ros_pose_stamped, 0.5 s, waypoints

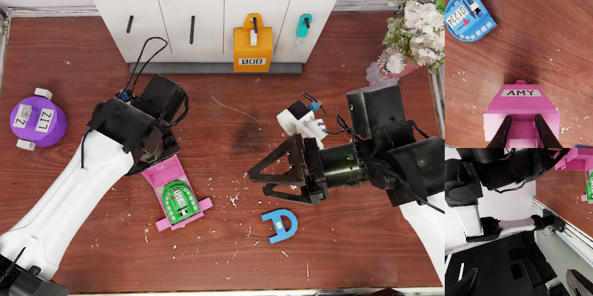R 242 -68 313, -13 95 -30, -14 -31 -94, 90. L 334 134 132, 11 5 -99, 41 -91 0, 24. Camera 159 2 859, 24 -1 -97, -2 -100 1
right_pose: {position: {x: 0.2421, y: -0.0685, z: 0.3127}, orientation: {x: -0.805, y: 0.017, z: 0.096, w: 0.586}}
right_gripper: {position: 0.0896}
left_pose: {position: {x: 0.3340, y: 0.1342, z: 0.1318}, orientation: {x: -0.976, y: -0.210, z: -0.059, w: 0.015}}
left_gripper: {position: 0.0236}

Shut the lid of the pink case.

right_pose: {position: {x: 0.2416, y: -0.0685, z: 0.3134}, orientation: {x: -0.803, y: 0.021, z: 0.094, w: 0.589}}
right_gripper: {position: 0.0905}
left_pose: {position: {x: 0.3326, y: 0.1351, z: 0.1359}, orientation: {x: -0.976, y: -0.209, z: -0.062, w: 0.017}}
left_gripper: {position: 0.0009}
